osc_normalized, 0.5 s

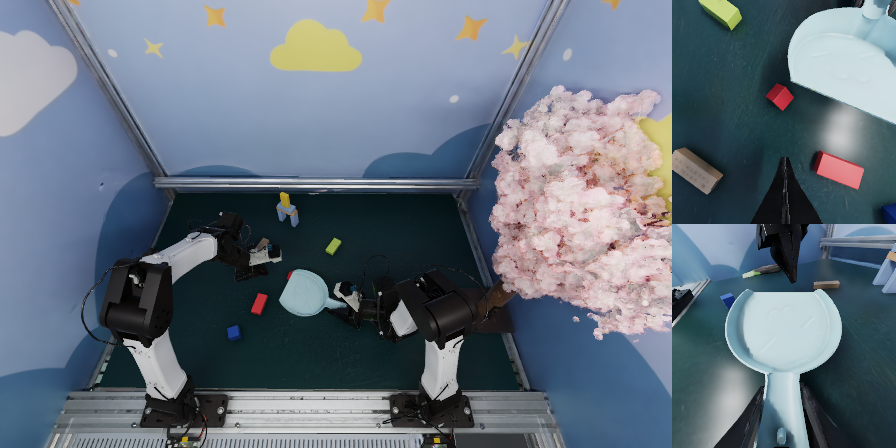R 266 -60 30, 24 90 -36, 95 -30 -10, 32. L 361 155 63, 7 -50 -86, -99 -13 -1, 0. Camera -87 -57 894, 61 -1 -79, 0 -100 1

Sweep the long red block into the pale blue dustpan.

[-0.168, 0.215, 0.003, -0.446, 0.123, 0.093, 1.00, -0.234, 0.231, -0.024, 0.041, 0.007, -0.107, 1.00]
